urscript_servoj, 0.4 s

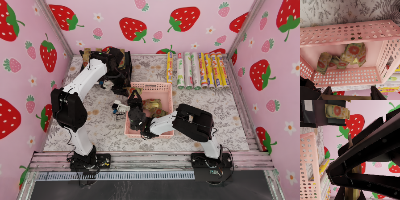R joints 71 117 59 58 65 -94, 303 78 179, 100 8 0, 0 6 100, 15. L joints -21 105 99 -75 21 -105, 321 118 173, -2 -38 -93, 99 -13 3, 51. Camera -167 -3 889, 51 1 -86, -1 -100 -1
servoj([1.2393, 2.0466, 1.0368, 1.0111, 1.1421, -1.6396]) # right
rq_move(215) # right
servoj([-0.3660, 1.8398, 1.7225, -1.3172, 0.3636, -1.8271]) # left
rq_move(117) # left

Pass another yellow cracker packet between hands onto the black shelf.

rq_move(221) # right
servoj([-0.3687, 1.8084, 1.7132, -1.3151, 0.3587, -1.8398]) # left
rq_move(141) # left
